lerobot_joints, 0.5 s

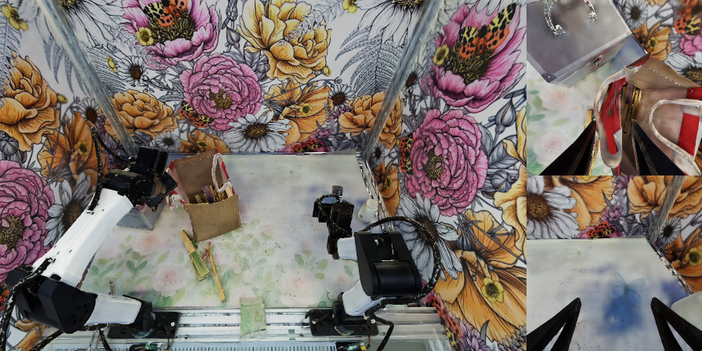R joints 1 89 21 47 7 1, 389 -324 101, 93 -12 -35, -11 -99 4, 93. L joints -15 80 81 -58 -16 -57, 345 256 252, 58 12 -80, 62 -71 34, 46. Camera -134 -59 878, 65 -1 -76, -1 -100 0
{"right_j1.pos": 0.6, "right_j2.pos": 89.2, "right_j3.pos": 21.2, "right_j4.pos": 47.0, "right_j5.pos": 6.9, "right_j6.pos": 1.0, "right_grip.pos": 100, "left_j1.pos": -14.7, "left_j2.pos": 80.0, "left_j3.pos": 80.7, "left_j4.pos": -57.7, "left_j5.pos": -16.1, "left_j6.pos": -57.4, "left_grip.pos": 50}

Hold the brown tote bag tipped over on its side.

{"right_j1.pos": 0.6, "right_j2.pos": 89.2, "right_j3.pos": 21.2, "right_j4.pos": 47.0, "right_j5.pos": 6.9, "right_j6.pos": 1.0, "right_grip.pos": 100, "left_j1.pos": -13.0, "left_j2.pos": 83.1, "left_j3.pos": 75.5, "left_j4.pos": -48.3, "left_j5.pos": -15.4, "left_j6.pos": -56.5, "left_grip.pos": 44}
